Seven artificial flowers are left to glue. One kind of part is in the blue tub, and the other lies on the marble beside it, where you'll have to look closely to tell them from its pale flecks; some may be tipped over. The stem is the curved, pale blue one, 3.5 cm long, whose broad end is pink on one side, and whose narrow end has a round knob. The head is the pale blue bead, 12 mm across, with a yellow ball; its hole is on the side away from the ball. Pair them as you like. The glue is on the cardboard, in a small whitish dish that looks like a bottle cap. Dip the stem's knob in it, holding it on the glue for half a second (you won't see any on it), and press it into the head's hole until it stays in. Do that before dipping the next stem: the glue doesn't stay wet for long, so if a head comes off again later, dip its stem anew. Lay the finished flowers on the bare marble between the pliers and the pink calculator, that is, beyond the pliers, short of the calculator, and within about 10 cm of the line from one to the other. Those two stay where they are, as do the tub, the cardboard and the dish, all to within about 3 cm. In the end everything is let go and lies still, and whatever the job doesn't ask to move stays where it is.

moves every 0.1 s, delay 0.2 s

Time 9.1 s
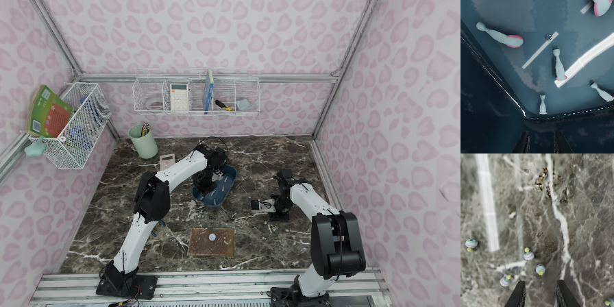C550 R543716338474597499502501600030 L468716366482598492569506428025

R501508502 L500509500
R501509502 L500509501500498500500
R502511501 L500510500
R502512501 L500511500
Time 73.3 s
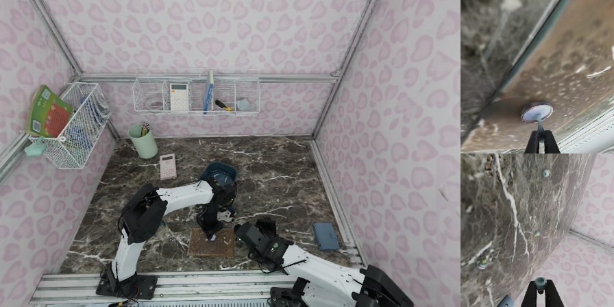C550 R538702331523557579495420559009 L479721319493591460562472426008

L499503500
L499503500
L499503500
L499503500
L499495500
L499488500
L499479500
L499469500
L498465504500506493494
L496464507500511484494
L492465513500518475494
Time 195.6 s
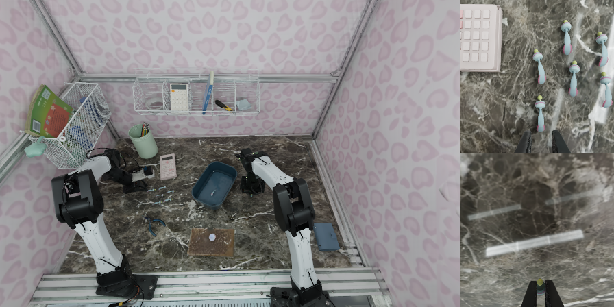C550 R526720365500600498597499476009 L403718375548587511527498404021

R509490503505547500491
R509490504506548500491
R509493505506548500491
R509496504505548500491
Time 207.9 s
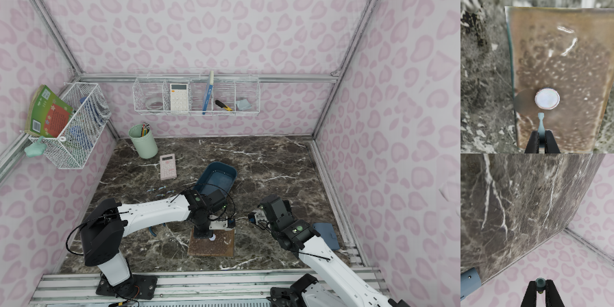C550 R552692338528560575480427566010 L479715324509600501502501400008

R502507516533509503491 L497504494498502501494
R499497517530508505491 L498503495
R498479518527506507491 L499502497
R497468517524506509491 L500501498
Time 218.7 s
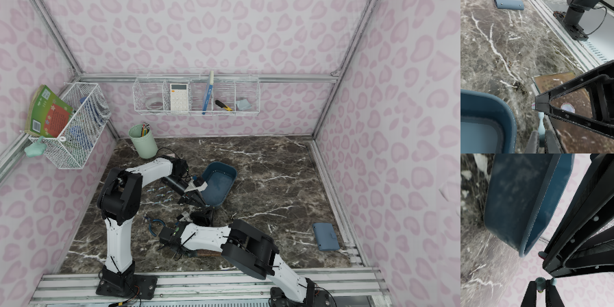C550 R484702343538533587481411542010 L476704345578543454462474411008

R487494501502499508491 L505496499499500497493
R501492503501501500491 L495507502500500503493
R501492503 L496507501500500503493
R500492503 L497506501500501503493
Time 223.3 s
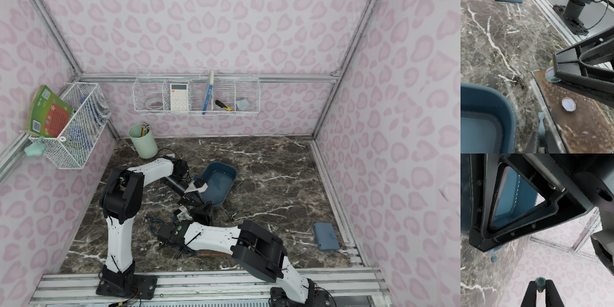C550 R483692343534526590487406532010 L476706345576545453462473412008

R502521496493500498491 L503489502500499497493
R501510498495501500491 L502490502501499497493
R500503499 L502491502
L501493501
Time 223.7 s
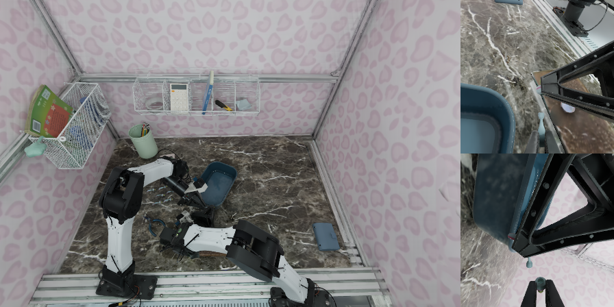C550 R484699342535531588483409538010 L476706345577544453462472412008

R499497500 L500496501
R498496501
R498496501
R499498501
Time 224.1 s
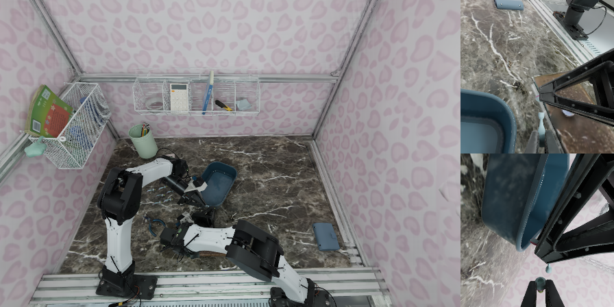C550 R485700342536533587484410541010 L476704345578543454462474411008

hold
hold
hold
hold
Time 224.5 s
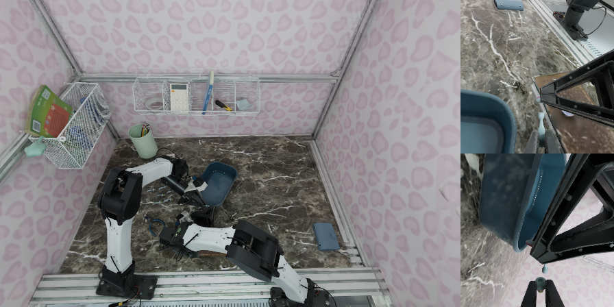C550 R484700342536533587485410540010 L476704345578543454462474411008

hold
R499498502
R498496504
R498496504
R499497503
R500498502
R500498502
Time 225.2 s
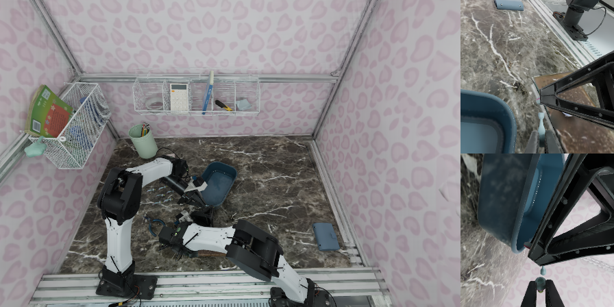C550 R484699342535533587486410540010 L476704345578543454462474411008

R500498502
R500498502
R500499502
R499498501
R499498501
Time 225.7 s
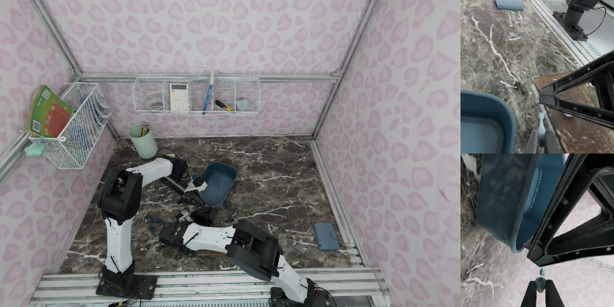C550 R484699342536533587485410541010 L476704345578543454462474411008

hold
hold
hold
R498499501
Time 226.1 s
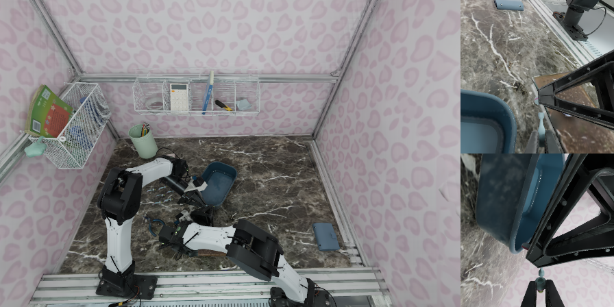C550 R484699343536533587484410541010 L476704345578543454462474411008

R496499501
R494500502
R495501501
R495501501 L501500500
R496500500501499501491 L502499500499500499493
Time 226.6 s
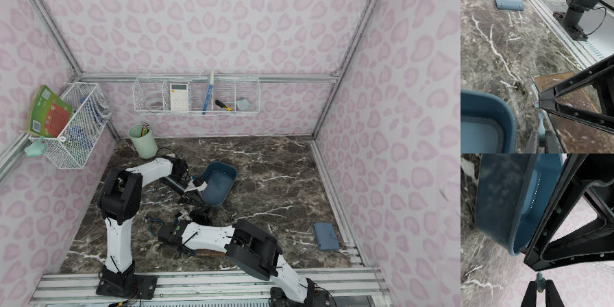C550 R482699343536533587485410541010 L476704345578543454462474411008

R493501500 L505497499
R490501499501499504491 L508495498498500497493
R484503499502499508491 L513489496498500493493
R479504499502498512491 L518483494497500490493
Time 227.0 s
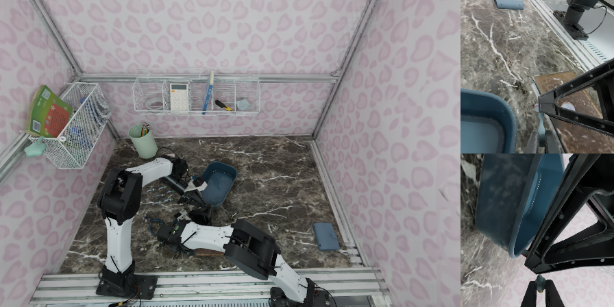C550 R482699343536533587484410541010 L476704345578544454462474411008

R474504497502498515491 L522478492496500488493
R468505496502497519491 L526472490495500485493
R469505496502497519491 L526473491495500485493
R469505497502497519491 L525473491495500485493
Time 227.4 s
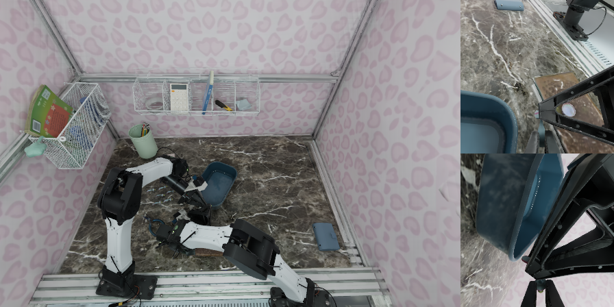C550 R481699344536533587484410540010 L477703346578543454462475411008

R478504498502498514491 L519480493497500489493
R487502499501499509491 L512488496497500493493
R496501499501500504491 L506495498498500497493
R504499500500500499491 L500502500499500501493
R503499500
R502499499
hold
L501501499
L501501499
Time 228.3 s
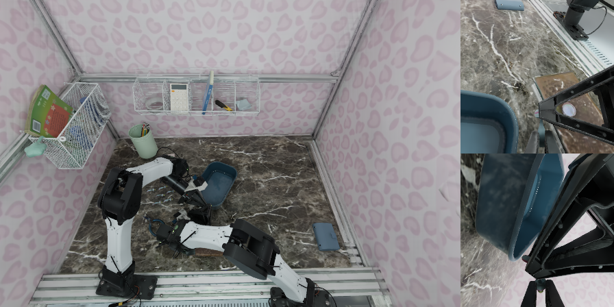C550 R481699344536533587483410541010 L477703346578543454462474411008

hold
hold
hold
R501498500
R501498500
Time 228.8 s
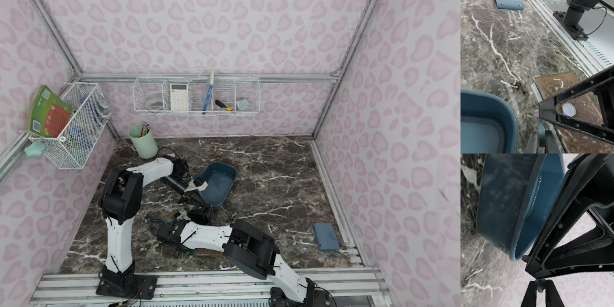C550 R481700344536533587484410540010 L477704346578543454462474411008

R501498499
R501498499
R501498500
R500498500
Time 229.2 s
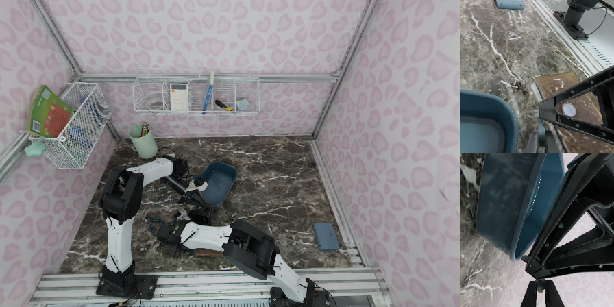C550 R482700344536532588484410540010 L477704346577543454462474411008

R500498500
R500498500
R500498500
R500498500
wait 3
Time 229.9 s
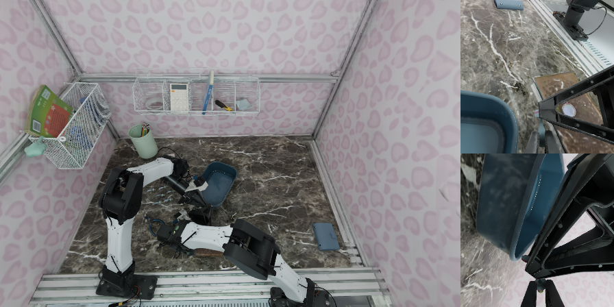C550 R482700344536533588484410540010 L477704345577543454462474411008

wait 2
R501498500 L498501500
R502498500501501499491 L497502500500499501493
R503498500501501498491 L496503500
R503498500 L496504501501500502493
R503498501 L496504501
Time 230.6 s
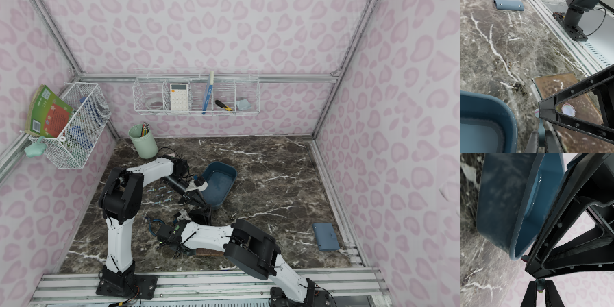C550 R482700344536533587484410541010 L477704345578543454462473412008

R502498501 L496504500
R502498500 L496504501
R502498500 L496504500
R502498500 L497504500
R502498500 L497504499
L497504499
L497504499
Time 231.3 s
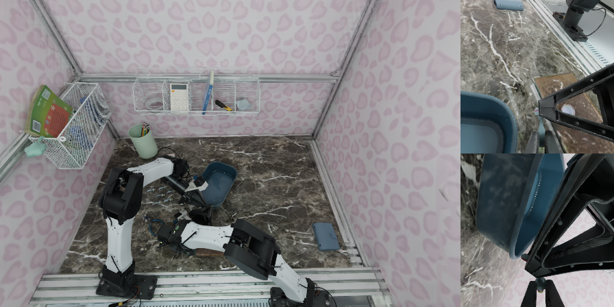C550 R482699344536533587484410541010 L477704345578543454462473412008

R498499502 L498502500
R497499502 L498502500
R496501502 L502498502
R498505500 L503495503501499497493
